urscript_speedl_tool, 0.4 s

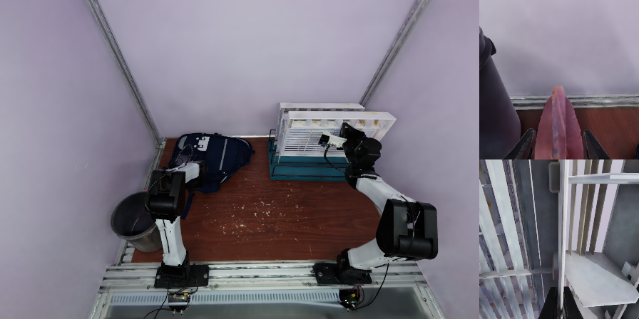R 429 536 609, 3 -10 100, 0 -100 -10, 3. L -357 743 450, -96 28 3, 3 0 100, 41. Camera 861, -1 78 63, 100 1 0

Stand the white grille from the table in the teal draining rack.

speedl(in_tool([-0.001, -0.093, 0.010, 0.11, 0.00, 0.01]), a=5) # right
rq_move(255) # right
speedl(in_tool([0.000, 0.000, 0.000, 0.00, 0.00, 0.00]), a=5) # left
rq_move(132) # left
